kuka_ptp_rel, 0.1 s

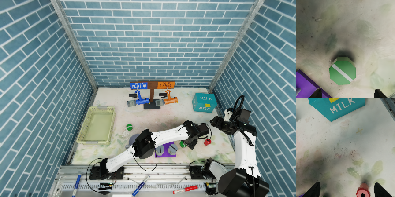R joints -29 58 52 -52 -17 4, 246 -384 182, 58 2 -82, -38 -88 -29, 72. L joints -73 145 139 -73 -5 -31, 171 -200 74, 14 -16 -98, -66 -75 3, 66. Camera -128 61 883, 64 -1 -77, 0 -100 1

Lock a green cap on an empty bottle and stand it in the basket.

R: GRIP(72.7)
L: PTP_REL {A1 0.03, A2 0.05, A3 -0.01, A4 0.03, A5 0.01, A6 0.06}
L: GRIP(67.0)
